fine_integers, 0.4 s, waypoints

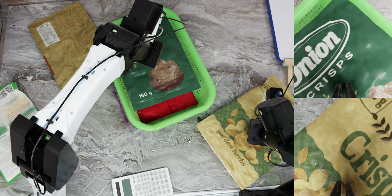R 203 -263 76, 44 -5 -90, -18 -98 -3, 6. L 421 31 164, 41 -23 -88, -48 -88 1, 5. Camera 41 54 835, 34 -1 -94, -8 -100 -1
20308,-26288,7617,30372,-2902,7068,551,42059,3100,16427,28378,-7270,7130,528

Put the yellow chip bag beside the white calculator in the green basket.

21162,-26394,17765,30838,-1064,5318,0,43149,2289,6802,28789,-7074,6782,0
